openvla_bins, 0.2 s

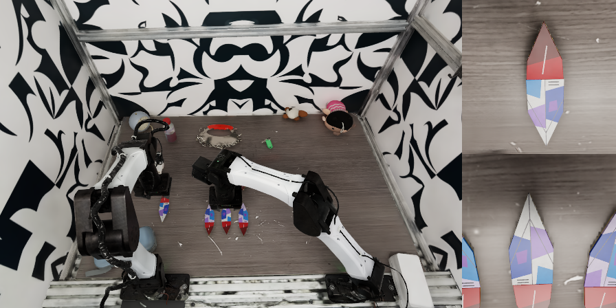R -14 181 881, 3 61 79, 100 -4 -1, 48. L -246 140 878, 1 61 79, 100 -2 0, 57. Camera 882, -1 -60 -80

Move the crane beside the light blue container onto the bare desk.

128 128 128 128 128 128 127 128 127 128 128 128 127 154
